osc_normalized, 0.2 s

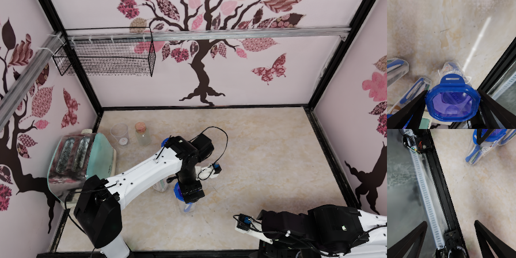R 35 -109 188, 14 47 -87, 95 -30 -1, 83. L 215 77 143, 2 -5 -100, -94 -33 0, 88. Camera -125 51 882, 64 1 -77, -1 -100 -2

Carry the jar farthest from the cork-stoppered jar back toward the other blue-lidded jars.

[0.000, 0.000, 0.000, 0.000, 0.000, 0.000, -0.79, -0.001, 0.004, -0.005, 0.003, 0.003, 0.000, -0.70]
